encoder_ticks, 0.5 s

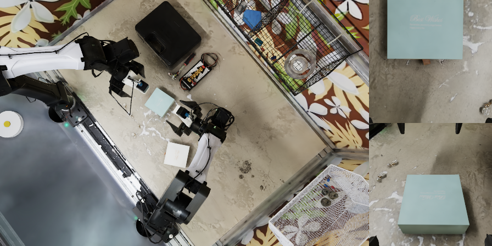R joints 19 124 81 -43 -67 -85, 326 -25 79, -28 88 -38, 96 29 -2, 94. L joints -19 86 57 -47 19 51, 270 155 97, 10 -39 -92, -96 -28 2, 94. Camera 278 -135 924, 6 7 -100, 77 -63 0
2263,3462,2971,1562,1282,1079,94,1833,3028,2702,1517,2268,2632,94

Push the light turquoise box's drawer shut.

2263,3462,2972,1561,1282,1078,94,1837,3024,2702,1520,2276,2635,95
